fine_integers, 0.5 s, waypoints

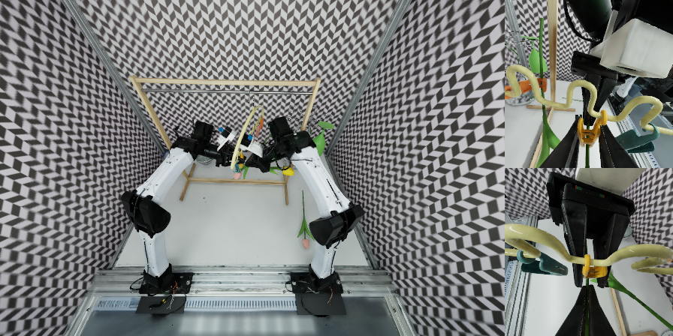R 367 -33 323, 15 76 -63, 98 -18 1, 4. L 377 -8 340, -20 -96 -17, -95 15 28, 26. Camera -40 -53 795, 63 1 -77, 0 -100 -1
36742,-3283,32286,-18697,-15590,-8972,363,37729,-823,33976,13336,-12246,7774,2551

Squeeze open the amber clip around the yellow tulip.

36756,-3284,32292,-18621,-15676,-8964,0,37821,-908,34258,13028,-12415,7989,2360
